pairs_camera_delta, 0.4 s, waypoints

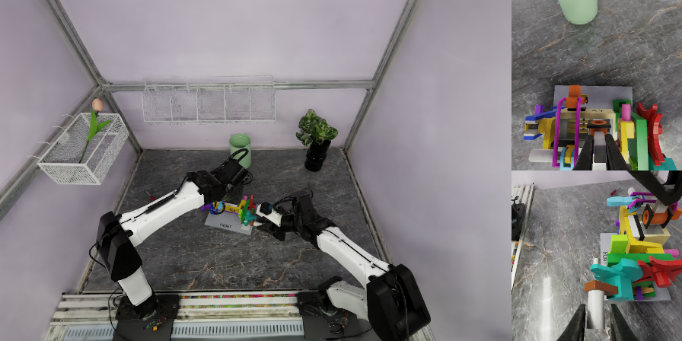R 18 194 786, -85 16 51, 23 -75 62, 26. L -88 83 818, 9 12 99, 98 19 -11, 9. Camera 878, 0 -63 -77

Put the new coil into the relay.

R: position x=+0 y=+0 z=+0 rotation rx=+0.0 ry=+0.1 rz=+0.0 grip=-1 | L: position x=+2 y=-1 z=-7 rotation rx=+1.3 ry=+2.2 rz=-0.5 grip=-9
